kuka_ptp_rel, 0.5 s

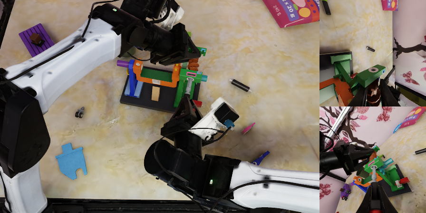R joints 72 87 41 9 71 80, 247 -44 167, 98 -4 -19, -16 -72 -68, 15. L joints -33 115 99 -36 35 -41, 377 -58 172, 12 -75 -65, -14 -66 73, 24. Camera -2 12 712, 41 1 -91, 1 -100 -1

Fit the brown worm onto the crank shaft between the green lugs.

R: PTP_REL {A1 -2.61, A2 0.23, A3 -0.83, A4 5.02, A5 -2.51, A6 -4.39}
R: GRIP(0.0)
L: GRIP(22.7)
